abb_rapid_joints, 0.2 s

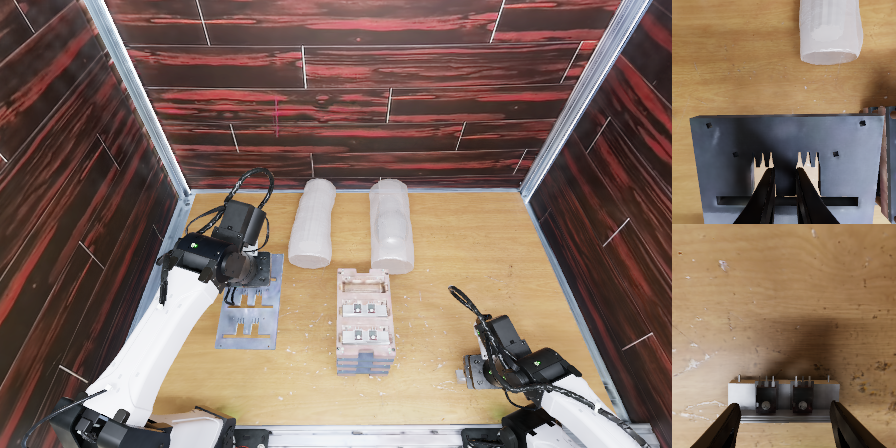R joints 22 43 24 -54 6 19, 143 -269 43, 31 0 -95, 3 -100 1, 62. L joints -19 74 81 -71 -9 -17, 284 232 243, 45 0 -89, -1 -100 0, 12. Camera -111 57 890, 63 0 -78, 0 -100 -1
T_ROB_R: MoveAbsJ [22.0,43.1,23.7,-53.7,6.3,18.5], vmax, fine, tool0;
T_ROB_R: g_MoveTo 61.9;
T_ROB_L: MoveAbsJ [-19.1,74.5,81.0,-70.6,-8.5,-16.8], vmax, fine, tool0;
T_ROB_L: g_MoveTo 12.1;

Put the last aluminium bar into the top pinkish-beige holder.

T_ROB_R: MoveAbsJ [21.7,42.9,21.8,-51.3,6.2,18.3], vmax, fine, tool0;
T_ROB_L: MoveAbsJ [-19.2,74.7,81.1,-70.5,-8.5,-16.8], vmax, fine, tool0;
T_ROB_L: g_MoveTo 0.0;
